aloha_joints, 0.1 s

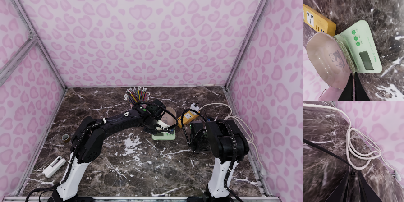R joints 5 109 32 26 53 13, 344 -405 20, 45 -75 -47, -61 -65 45, 21. L joints -48 129 104 -41 -5 70, 372 -77 66, 32 -24 -91, -84 38 -40, 5. Camera -132 -66 886, 64 2 -76, 1 -100 -2
[-0.832, 2.254, 1.820, -0.716, -0.084, 1.214, 0.05, 0.094, 1.901, 0.566, 0.460, 0.922, 0.221, 0.23]

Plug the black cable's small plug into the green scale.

[-0.832, 2.254, 1.820, -0.716, -0.084, 1.214, 0.00, 0.094, 1.902, 0.566, 0.460, 0.922, 0.221, 0.19]
